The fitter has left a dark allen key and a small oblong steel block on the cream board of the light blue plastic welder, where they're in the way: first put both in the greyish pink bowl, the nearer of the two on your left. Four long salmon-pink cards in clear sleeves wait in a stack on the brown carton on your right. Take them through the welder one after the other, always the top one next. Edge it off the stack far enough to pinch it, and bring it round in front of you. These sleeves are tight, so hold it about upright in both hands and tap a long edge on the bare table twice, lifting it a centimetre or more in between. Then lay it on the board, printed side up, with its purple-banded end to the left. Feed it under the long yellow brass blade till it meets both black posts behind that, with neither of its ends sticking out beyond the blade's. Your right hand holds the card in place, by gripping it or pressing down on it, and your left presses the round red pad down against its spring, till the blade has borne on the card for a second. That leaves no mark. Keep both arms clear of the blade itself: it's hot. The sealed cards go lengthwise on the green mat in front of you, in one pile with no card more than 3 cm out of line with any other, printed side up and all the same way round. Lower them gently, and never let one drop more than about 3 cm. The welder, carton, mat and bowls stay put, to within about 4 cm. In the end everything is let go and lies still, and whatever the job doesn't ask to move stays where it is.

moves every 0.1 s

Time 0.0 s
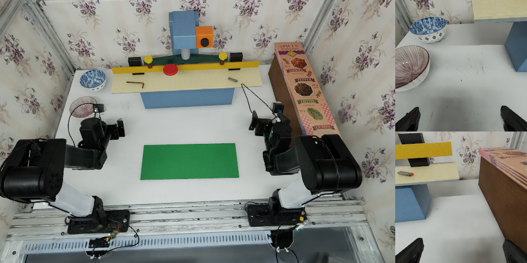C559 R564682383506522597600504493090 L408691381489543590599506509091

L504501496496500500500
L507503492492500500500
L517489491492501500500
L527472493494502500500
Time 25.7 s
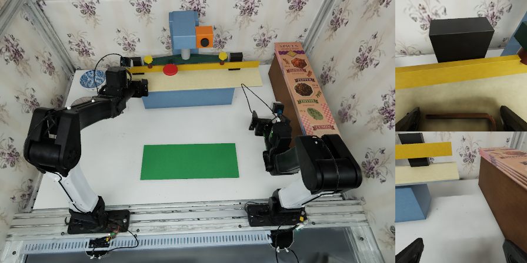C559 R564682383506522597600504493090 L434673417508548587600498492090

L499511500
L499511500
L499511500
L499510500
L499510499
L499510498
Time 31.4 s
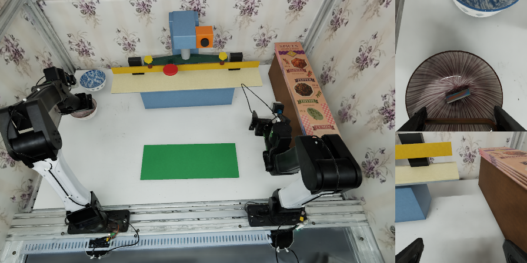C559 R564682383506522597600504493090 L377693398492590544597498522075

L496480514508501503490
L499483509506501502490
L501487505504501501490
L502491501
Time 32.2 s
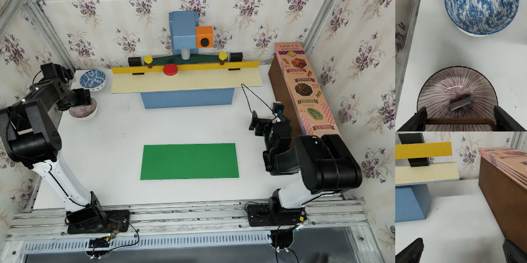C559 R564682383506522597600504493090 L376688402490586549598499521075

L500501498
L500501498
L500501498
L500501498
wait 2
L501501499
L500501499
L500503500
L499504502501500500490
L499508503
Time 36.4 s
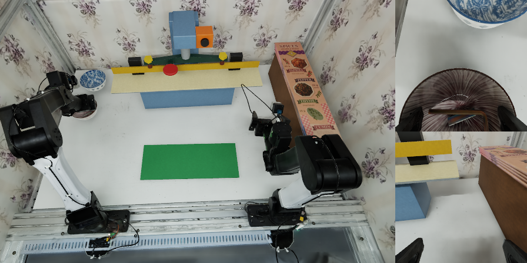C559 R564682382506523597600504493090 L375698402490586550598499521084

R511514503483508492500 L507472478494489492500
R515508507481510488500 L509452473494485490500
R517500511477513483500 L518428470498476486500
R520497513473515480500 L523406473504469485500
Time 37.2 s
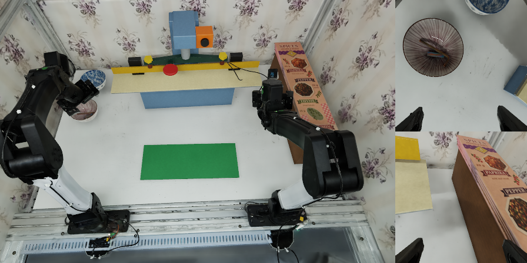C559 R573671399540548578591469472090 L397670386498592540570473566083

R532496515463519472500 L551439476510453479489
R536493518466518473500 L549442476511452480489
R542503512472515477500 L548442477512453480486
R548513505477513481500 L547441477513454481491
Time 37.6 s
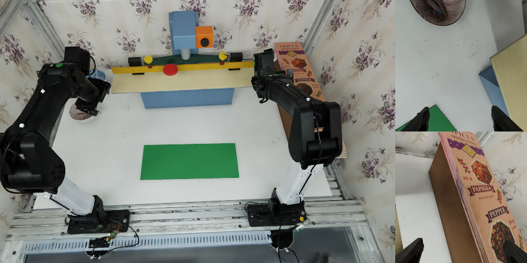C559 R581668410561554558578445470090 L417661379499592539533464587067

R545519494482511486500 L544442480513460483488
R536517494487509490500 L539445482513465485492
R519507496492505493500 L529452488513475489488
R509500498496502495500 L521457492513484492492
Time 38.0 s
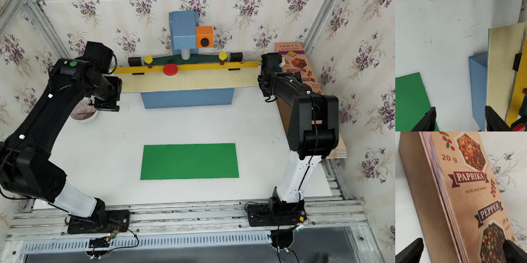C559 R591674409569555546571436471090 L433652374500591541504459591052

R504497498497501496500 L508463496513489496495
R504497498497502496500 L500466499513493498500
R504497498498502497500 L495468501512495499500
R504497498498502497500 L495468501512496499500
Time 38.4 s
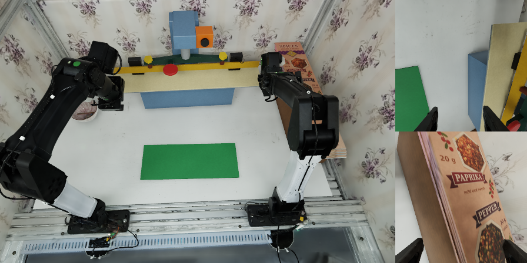C559 R592673409570555546570435471090 L435651373500591541498459591050

R503499498498501497500 L495468501512497500500
R502501498498501498500 L495468502513497500500
R501502499 L496471502512498500500
R500502500 L498479502509499500500
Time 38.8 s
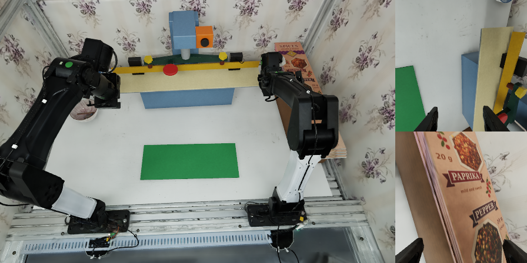C559 R593673408572554545568433471090 L434646373498588547496453588050

L500490503505500500500
L502500504
L502503503
L502504502
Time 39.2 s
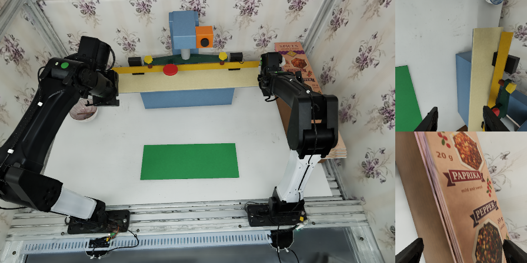C559 R593673408572554544568433471090 L434642373498585552496448585050

L501505501
L501505500
L501505500
L500505500
L500505500
L500505500
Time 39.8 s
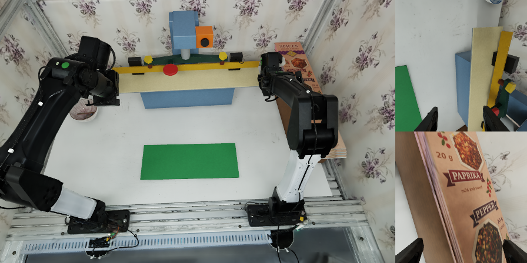C559 R593673408572554544568433471090 L434642374498585552496448585050

L500504499
L500503499
hold
hold
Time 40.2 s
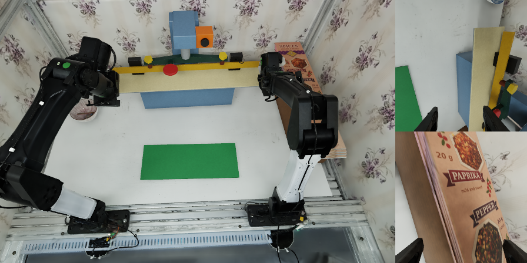C559 R593673408572554544568433471090 L434643374498586552496448586050

hold
R500500501
R501501502501499500500
R504504503
R506507503502499500500
R508514501
R508522499
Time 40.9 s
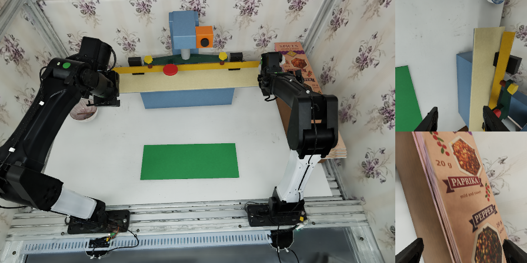C559 R593673410572552546568433470090 L434643374498586551496449586050

R508529496
R506531495497500501500
R503523496
R502515497
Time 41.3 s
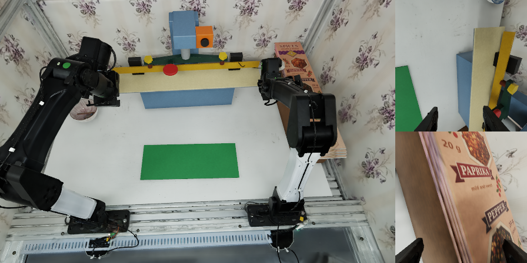C559 R594678409572552545567432471090 L434643374498586551496449586050

R500512496
R499512495498501502500
R495513494
R492513493498501502500
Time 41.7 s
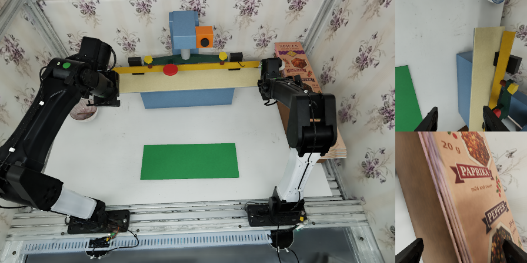C559 R594678409572552545567432470090 L434643374498586551496449586050

R488513493498501502500
R483513493497501502500
R482513493497501502500
R484513494497501502500
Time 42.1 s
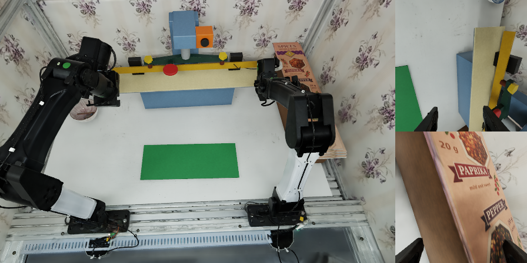C559 R592678409574551544566432468090 L434643374498586551496449586050

R483514496496499502500
R481514497495497503500
R482511497494496503500
R483509497494495504500
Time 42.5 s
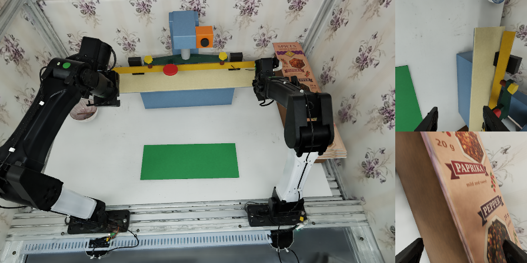C559 R591677408576550542564431466090 L434643374498586551496449586050

R484501498494495504500
R485494498495495504500
R485490500497495504500
R490488500500497504500
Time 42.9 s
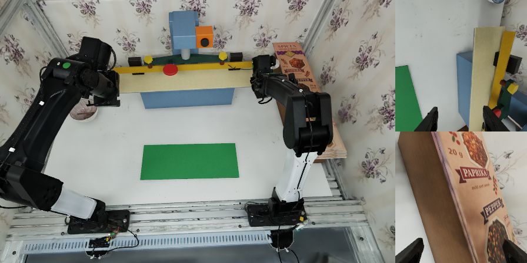C559 R588676408574552543566431471090 L434643374498586551496449586050

R495491499500498503500
R497492498
R498493497
R498493497
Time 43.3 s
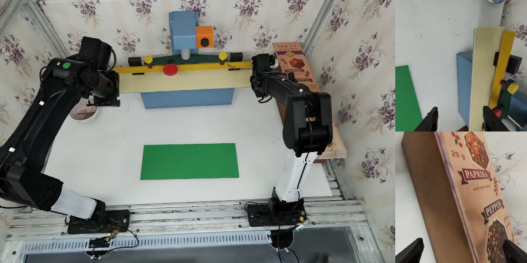C559 R587675408573553543567431472090 L434643374498586551496449586050

R498493498
R498493498
R498492498
R499492499
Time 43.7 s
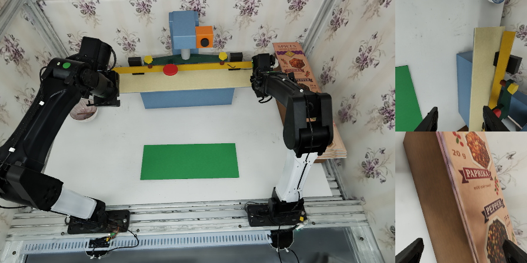C559 R587674408572554543568432473090 L434643374498586551496449586050

R499494499
R500498500
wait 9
R502502501
R503502502501499500500
R507503503
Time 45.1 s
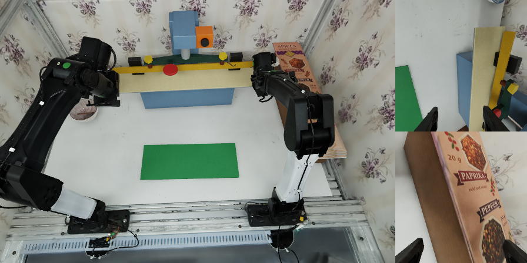C559 R586673408571554545569433471090 L434643374498586551496449586050

R512505503
R517508502
R522510500
R523514500500500499500
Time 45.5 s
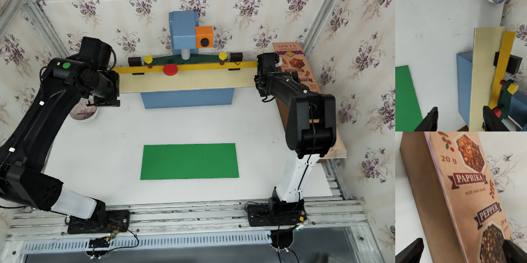C559 R589674409571554546569434471090 L434643374498586551496449586050

R520517499
R513521498499499499500
R507523498498499499500
R504518499
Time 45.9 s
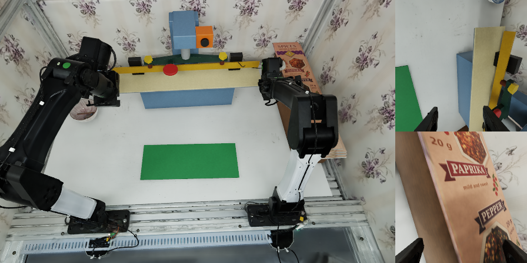C559 R594678408571553545569434470090 L434643374498586551496449586050

R504515499
R502514499497500499500
R501514497496500499500
R498515496496500499500
R496515495496501499500
R492515495496501499500
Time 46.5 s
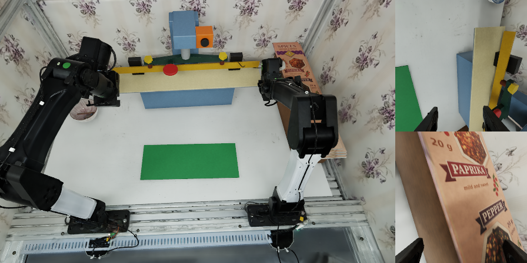C559 R594678409571553546569434469090 L434643374498586551496449586050

R487515495496501499500
R486515495495501499500
R488515496495501499500
R491515496495501500500
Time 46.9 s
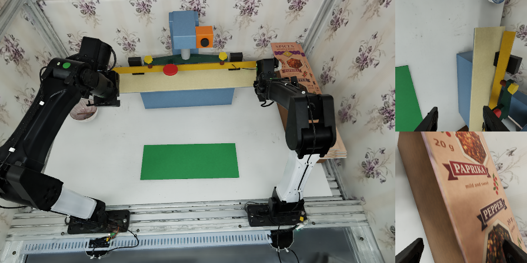C559 R590678408572552546568434468090 L434643374498586551496449586050

R491516498494500500500
R492513498493499499500
R494509497493498499500
R494501497493498499500
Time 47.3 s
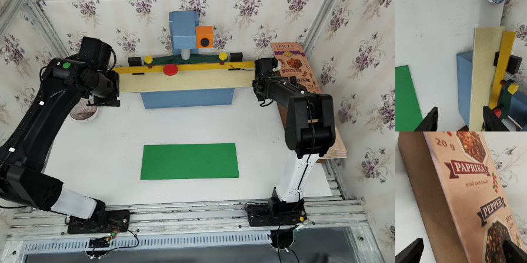C559 R589677407572553545568434469090 L434643374498586551496449586050

R495493498494498500500
R496489500496498500500
R498486502499499500500
R500491500
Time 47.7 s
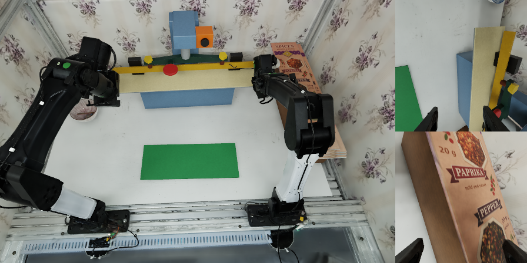C559 R588675408572554544568433471090 L434643374498586551496449586050

R500493500
R500495499
R500495500
R500494500
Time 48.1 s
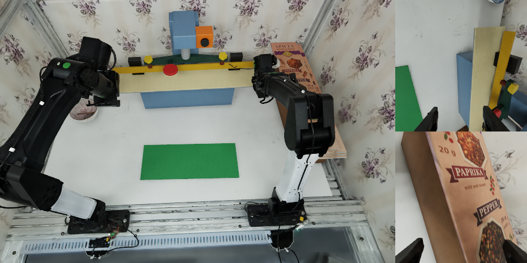C559 R588675407572554544568433471090 L434643374498586551496449586050

R500494500
R500495500
R500495500
R500496500
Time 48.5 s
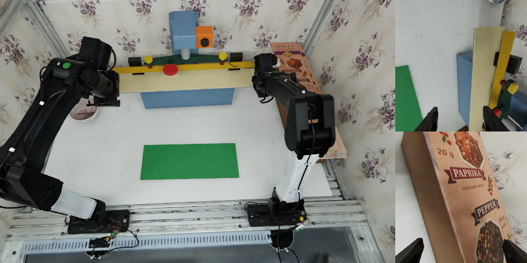C559 R588674407572554544568433471090 L434643374498586551496449586050

R500498501
hold
hold
hold
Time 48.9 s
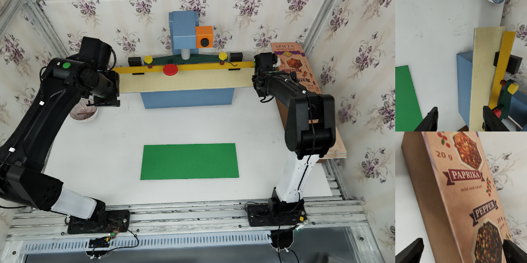C559 R588673408572554544568433471090 L434643374498586551496449586050

hold
R502496501499499493500
R504491502499498487500
R505487502497497478500
R505487500496497471500
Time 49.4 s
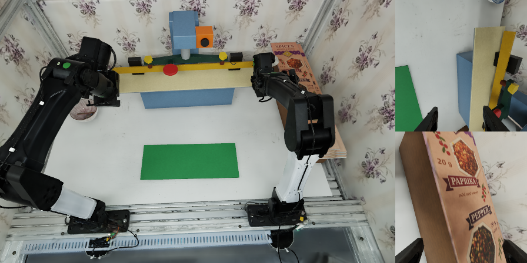C559 R588671409574549546564427474090 L434643374498586551496449586050

R505489496494497466500
R504488494494497464500
R504487493495498467500
R504485493497499470500
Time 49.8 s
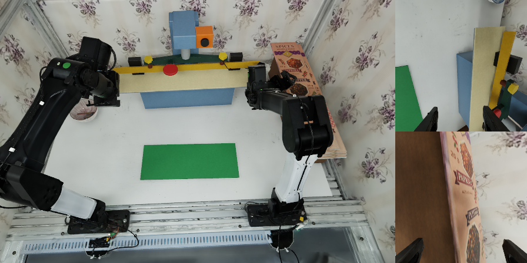C559 R589671407583526550536407488090 L434643374498586551496449586050

R504485493499499473485
R504489492499499475485
R503497492497500478479
R502506492495500481486
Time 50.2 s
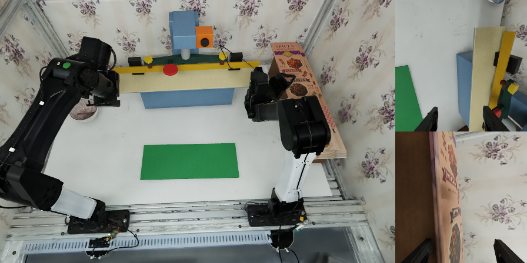C559 R590667405585507552513401492067 L434643374498586551496449586050

R501514492494500486480
R501519491494500490486
R501517493496500494475
R501515494497501497482
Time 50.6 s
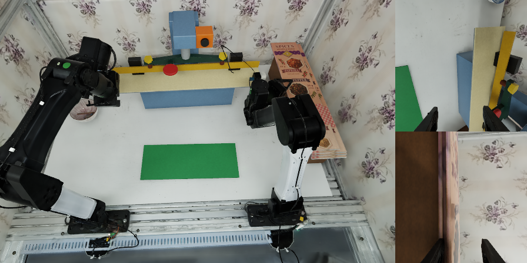C559 R591668404585501553503400496037 L434643374498586551496449586050

R501513496498501498491
R501514496
R501515496
R501516496
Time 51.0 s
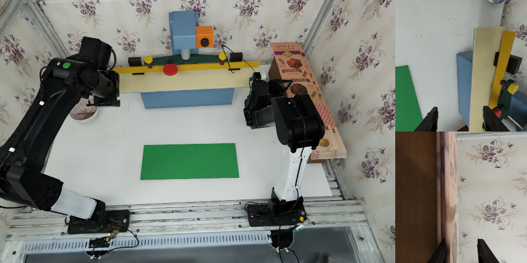C559 R591668404585500553502400496032 L434643374498586551496449586050

R501514496498501500468
R500509497499500500468
R500503498500500500488
R500502499
